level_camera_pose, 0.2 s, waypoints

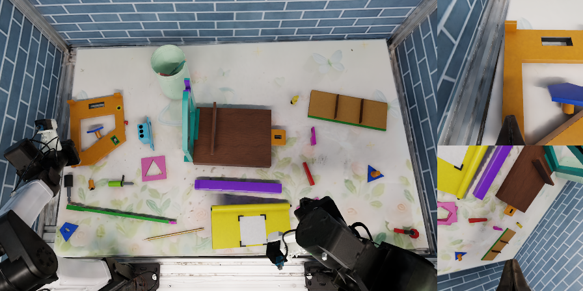R 167 581 32, -14 82 55, -52 -53 66, 0. L -486 825 231, -11 71 69, 99 -1 17, 0. Camera 868, -2 97 26, 100 2 0
R542645258486582555448447566000 L379706308489571569599499517000

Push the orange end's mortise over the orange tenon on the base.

L379707307489572569599499516000
